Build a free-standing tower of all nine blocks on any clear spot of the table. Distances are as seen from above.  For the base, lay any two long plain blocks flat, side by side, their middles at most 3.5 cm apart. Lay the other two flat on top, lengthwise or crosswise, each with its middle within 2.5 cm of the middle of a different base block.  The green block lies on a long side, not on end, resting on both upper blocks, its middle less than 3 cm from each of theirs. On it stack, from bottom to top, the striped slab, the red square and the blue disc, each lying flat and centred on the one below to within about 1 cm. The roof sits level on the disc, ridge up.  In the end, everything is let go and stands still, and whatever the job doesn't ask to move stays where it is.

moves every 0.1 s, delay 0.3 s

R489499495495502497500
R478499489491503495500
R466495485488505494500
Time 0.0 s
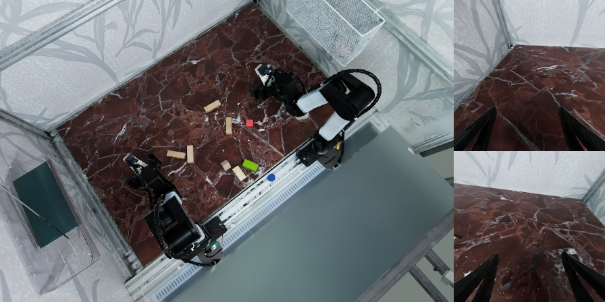C575 R532753401438540568571490570092 L412752302422538550556505583093

R462492484487506494500
R475497488488508494500
R479503487487509492500
R479508485485509491500
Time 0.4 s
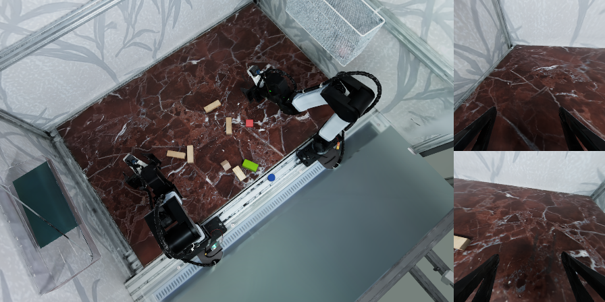C575 R523752397440547565570491571092 L412752302422538550556505583093

R481508487487508492500
R477508485487508492500
R477510483486509491500
R479509486488508492500
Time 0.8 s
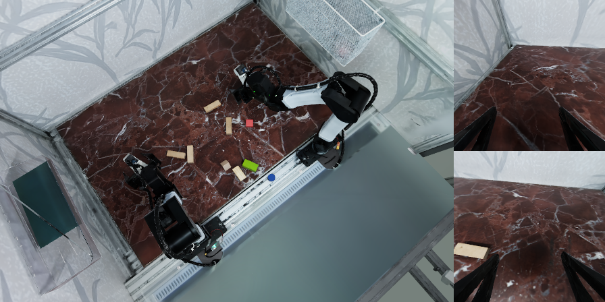C575 R512750392445557562573495569092 L412752302422538550556505583093

R477507483487507492500
R479509484486508491500
R481508486488507492500
R482509484488507492500
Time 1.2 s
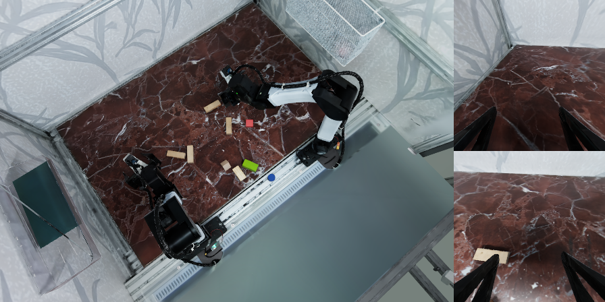C575 R502750386451566557575498566092 L412752302422538550556505583093

R489511485489506492500
R489511487490506492500
R491510488491505493500
R496508490493504495500
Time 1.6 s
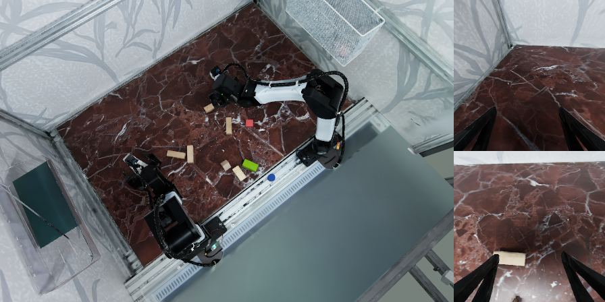C575 R493751382458574552578501563092 L412752302422538550556505583093

R498508491492503495500
R498508492491503495500
R495508492491503495500
R495509491491503495500
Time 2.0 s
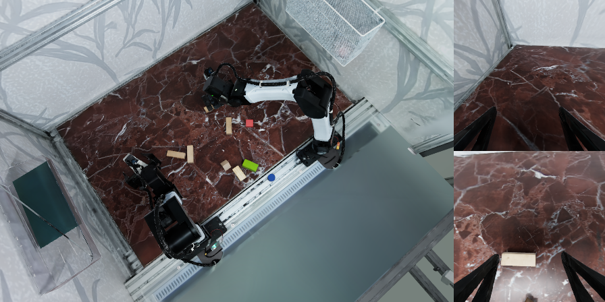C575 R489752380463579549580501560092 L412752302422538550556505583093

R498509491491503495500
R500510491492502495500
R501511491492502495500
R502509493493501496500
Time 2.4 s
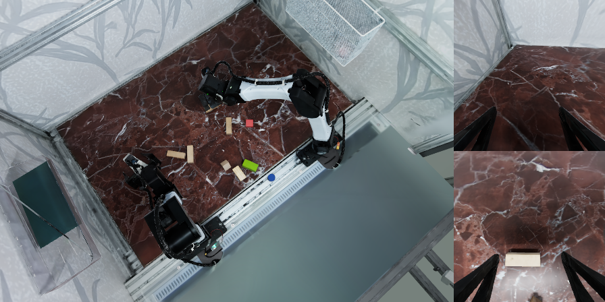C575 R486753379467583544582503557092 L412752302422538550556505583093

R502507494495501497500
R503505495496500498500
R502503496497500498500
R502503497498500498500
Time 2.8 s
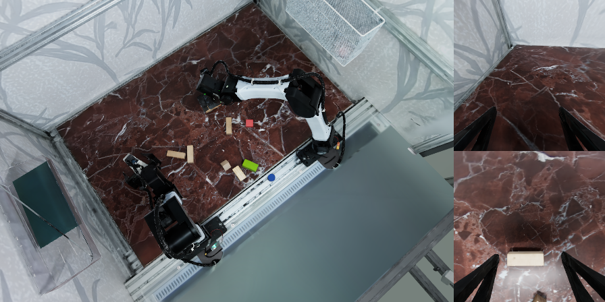C575 R486755378469586541583504555092 L412752302422538550556505583093

R502503496
R502502498
R501502498
hold
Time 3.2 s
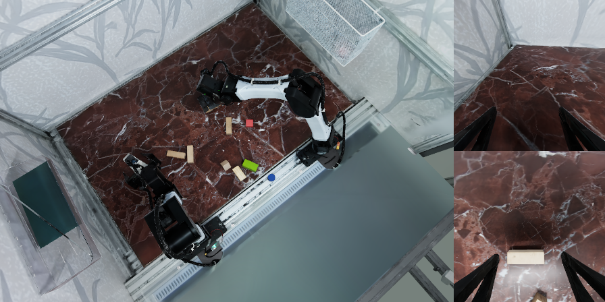C575 R486756377470587539583504555092 L412752302422538550556505583093

hold
hold
hold
hold
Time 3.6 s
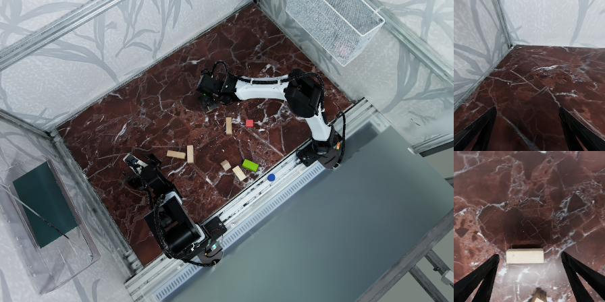C575 R487756377471588538583503555092 L412752302422538550556505583093

R497503494499500499500
R496507489499500497500
R496510487498500495500
R499513487498500494500
R503514494499501494500
R505513499499502494500
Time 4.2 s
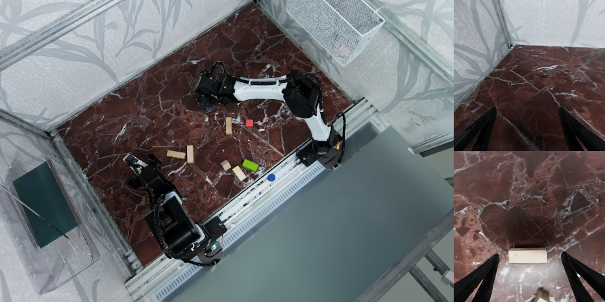C575 R486756376472588538583503555092 L412752302422538550556505583093

R505512502499502495500
R504508503500501496500
R505508503
R504508503
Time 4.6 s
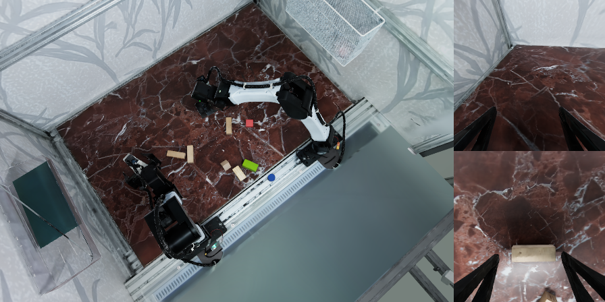C575 R485761372476590535583500556092 L412752302422538550556505583093

R504509503
R503510503
R503508503
R503506503
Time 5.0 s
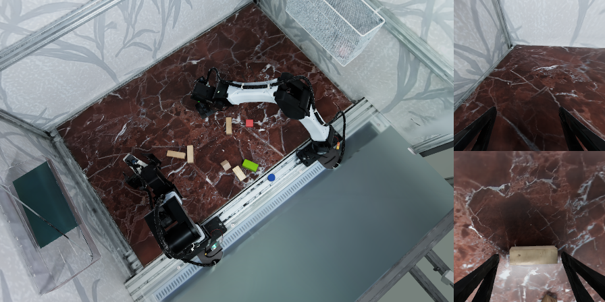C575 R485763372478591535583499555092 L412752302422538550556505583093

R504505503
R504505503
R504505503
R504505502
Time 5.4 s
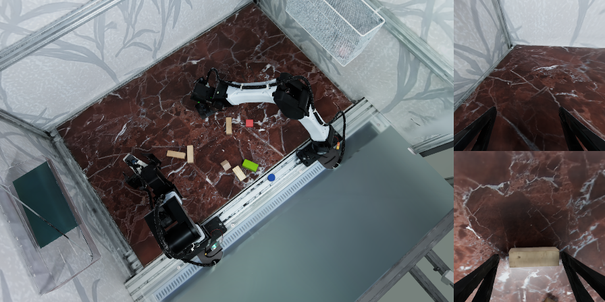C575 R485764372478591535583499555092 L412752302422538550556505583093

R504504502
R503503502
R502501502
hold
hold
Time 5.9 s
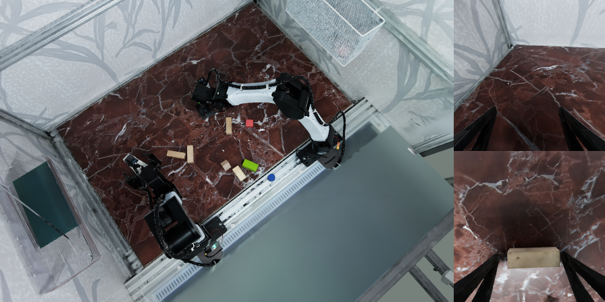C575 R485765372479591535583498555092 L412752302422538550556505583093

hold
hold
R501500500500500500471
R500500500500500500471
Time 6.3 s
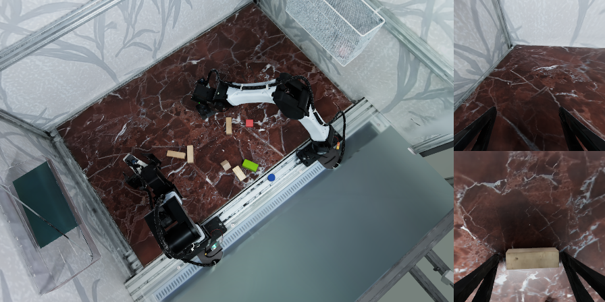C575 R485765372479591535583498555092 L412752302422538550556505583093

R500500500500500500484
R500500499500500500490
R500491499500500502490
R499482499500500504490
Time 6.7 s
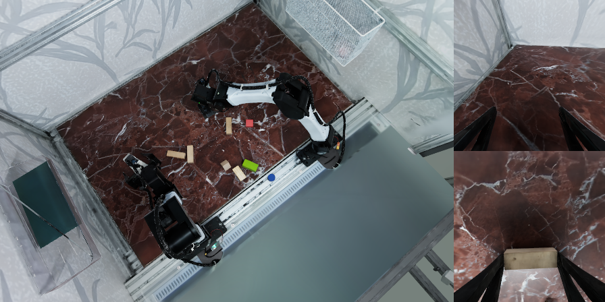C575 R485765372479591536584497555074 L412752302422538550556505583093

R503466496500492504490
R506451493500484503490
R515435485500478503490
R521426479500475504490
R529438473500475503490
R532453470499476501490
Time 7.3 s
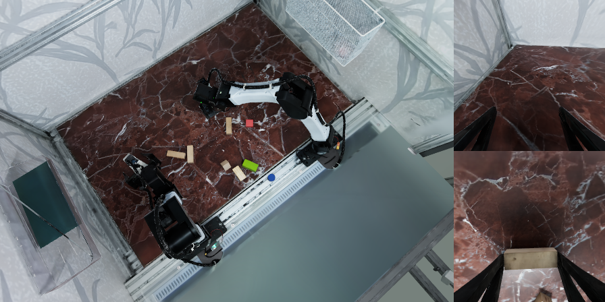C575 R487761371477591534579497561074 L412752302422538550556505583093

R531467469498478500490
R532480467498478499490
R533486465498477500490
R529489466499479501490
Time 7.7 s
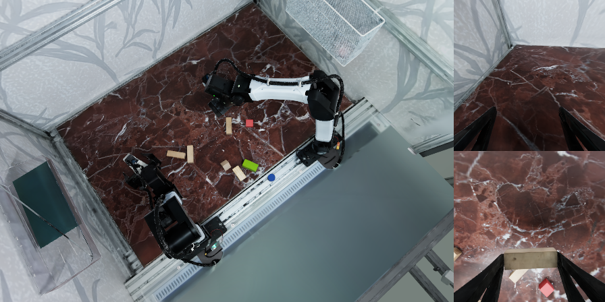C575 R496743367468590530565498576074 L412752302422538550556505583093

R522498470499478503490
R517509473499477504490
R511511478499480505490
R503515482499478506490
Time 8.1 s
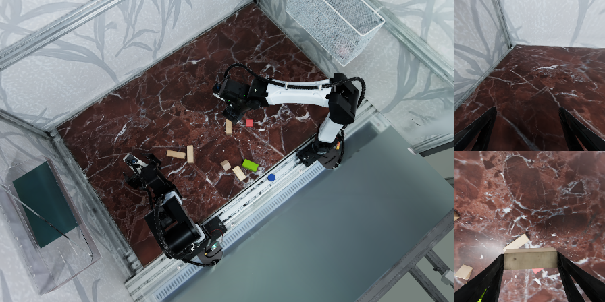C575 R508743359467592523549496587074 L412752302422538550556505583093

R494513487499477508490
R491508490499480509490
R489507492499480508490
R488505495499481508490
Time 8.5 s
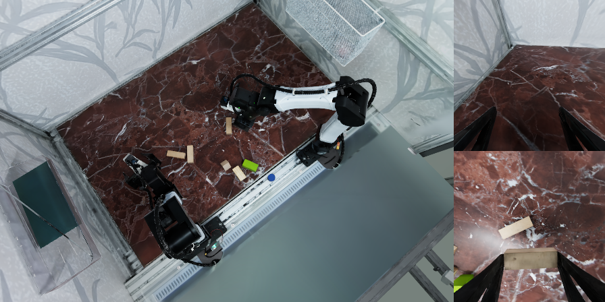C575 R516751354467593515532496595074 L412752302422538550556505583093

R488507495499481507490
R491506495499485506490
R492506495498487505490
R492504495498488505490
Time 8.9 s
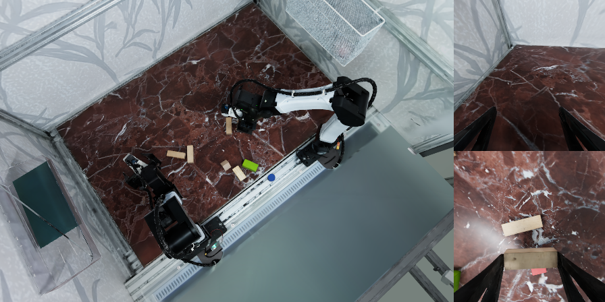C575 R516756353463592510517497598074 L412752302422538550556505583093

R491504496498489505490
R492504495498489504490
R493503495498490504490
R493503495498493504490
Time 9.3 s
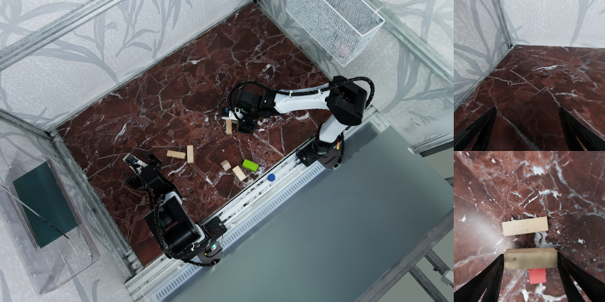C575 R515760353461592505504496600074 L412752302422538550556505583093

R494503496497495504490
R494501496497497503490
R494498496497497503490
R494496496497498503490
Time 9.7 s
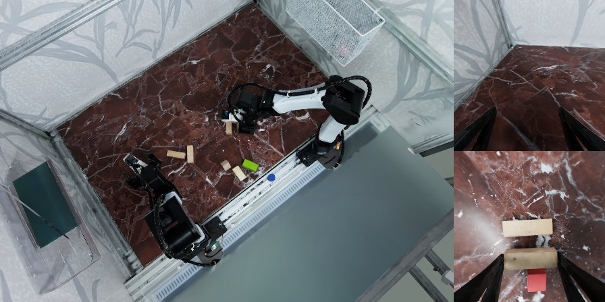C575 R514762353460592503497496600074 L412752302422538550556505583093

R494495496497498504490
R494495496497498504490
R494495496497498503490
R496496496498498503490
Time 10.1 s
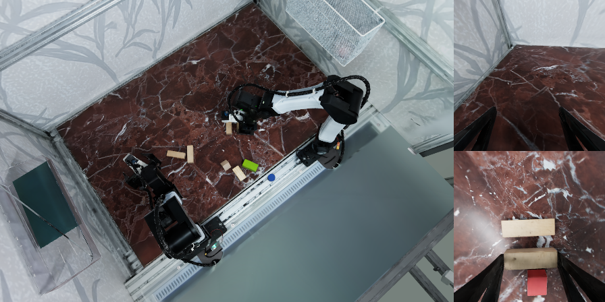C575 R514764353460592502496496600074 L412752302422538550556505583093

R497496498
R498497499
R499497500
R499498500
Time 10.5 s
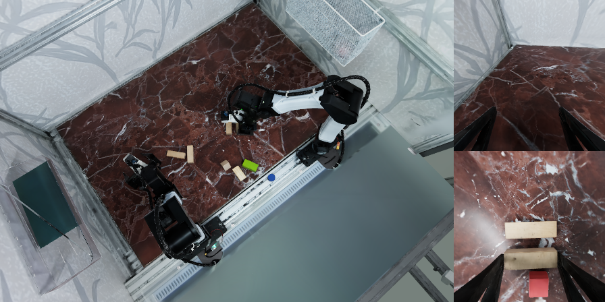C575 R513763352459591500495498600074 L412752302422538550556505583093

hold
hold
hold
hold
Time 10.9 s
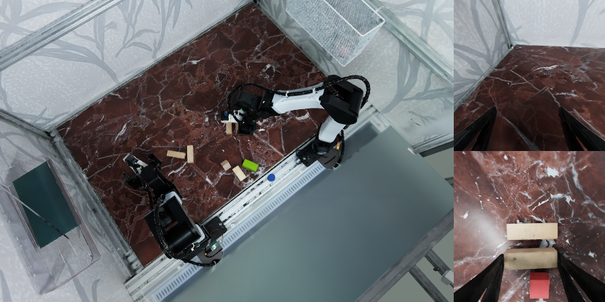C575 R513763352458591499494499600074 L412752302422538550556505583093

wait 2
R497499501
R495500502500501499490
R492500502
R491501503
R491504503
R495506501
R497506501
R496503501
R496503501
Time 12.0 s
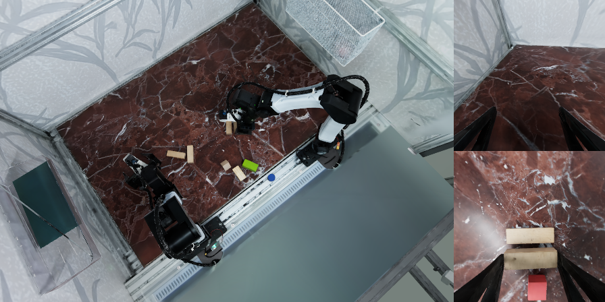C575 R511762352457590499494498600074 L412752302422538550556505583093

R496503501
R496503501
R497503501
R499502501
hold
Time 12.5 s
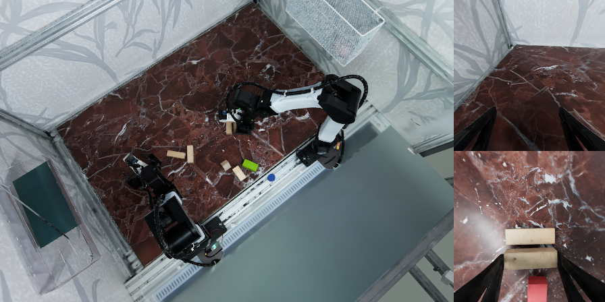C575 R511763353457590499494498600074 L412752302422538550556505583093

hold
hold
hold
R502501499
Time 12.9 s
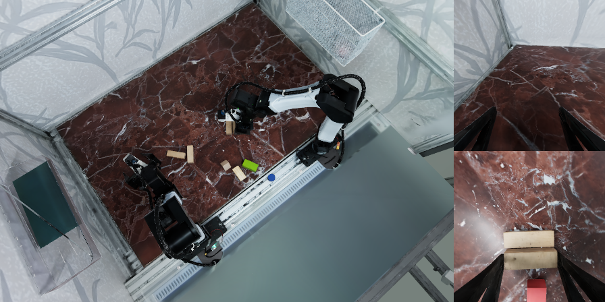C575 R510763353458591499495498600074 L412752302422538550556505583093

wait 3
R500503499 L500495494
R500506499499500498490 L500489487501500499500
R500506499 L501490475
R500505500 L501492466503500499500
R499501500500500500520 L502502462
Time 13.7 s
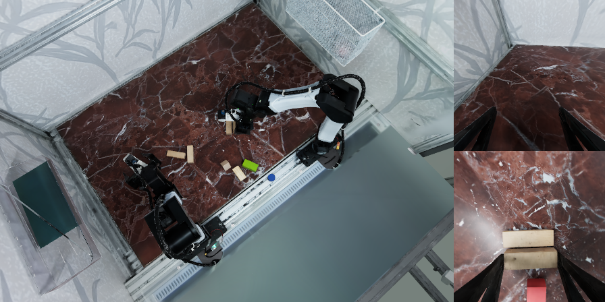C575 R510764353459591500495498600074 L412752301423539550556505583093

R500500500500500500520 L504508463501503498500
R500499500500500500515 L504506472501504498500
R500498500 L504502480503505499500
R500490500501500503500 L504497490503505501500
